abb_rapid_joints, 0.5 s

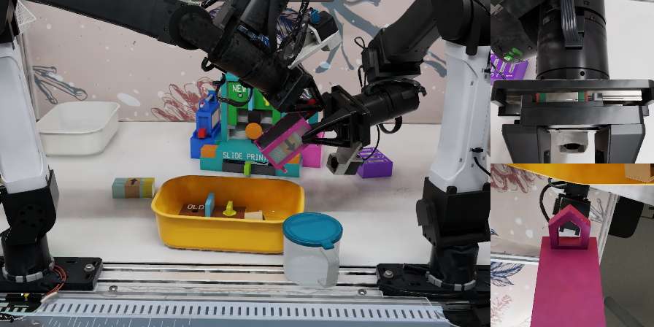R joints 14 90 54 -81 -75 50, 157 -101 177, -34 91 -22, -90 -38 -20, 34. L joints -76 84 66 -15 -13 6, 150 -113 227, 42 -73 -54, -90 -37 -21, 14. Camera -704 -27 467, 93 2 -37, 3 -100 0
T_ROB_R: MoveAbsJ [13.6,89.9,53.9,-81.1,-74.8,49.7], vmax, fine, tool0;
T_ROB_R: g_MoveTo 34.3;
T_ROB_L: MoveAbsJ [-75.8,84.1,66.3,-15.5,-12.8,5.8], vmax, fine, tool0;
T_ROB_L: g_MoveTo 13.8;

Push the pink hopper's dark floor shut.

T_ROB_R: g_MoveTo 22.6;
T_ROB_L: MoveAbsJ [-75.8,81.4,61.2,-18.3,-13.5,5.5], vmax, fine, tool0;
T_ROB_L: g_MoveTo 0.0;
